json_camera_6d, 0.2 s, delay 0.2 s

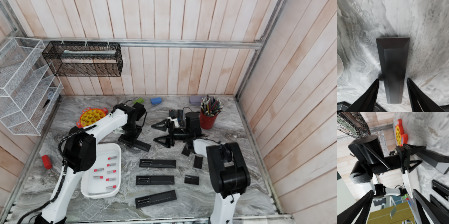R -61 96 857, -98 -2 17, 9 80 59, 81. L -186 156 985, -3 64 77, 38 -70 60, 58. Camera 879, 3 -64 -77
{"right": {"position": [-0.061, 0.096, 0.857], "rotation": [0.151, -0.595, 0.789, 0.087, 0.803, 0.589], "gripper": 0.081}, "left": {"position": [-0.186, 0.156, 0.985], "rotation": [-0.924, -0.309, 0.225, 0.381, -0.701, 0.603], "gripper": 0.058}}

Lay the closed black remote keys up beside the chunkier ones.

{"right": {"position": [-0.056, 0.097, 0.853], "rotation": [0.118, -0.592, 0.797, 0.052, 0.805, 0.591], "gripper": 0.082}, "left": {"position": [-0.187, 0.157, 0.984], "rotation": [-0.924, -0.312, 0.222, 0.381, -0.699, 0.605], "gripper": 0.060}}
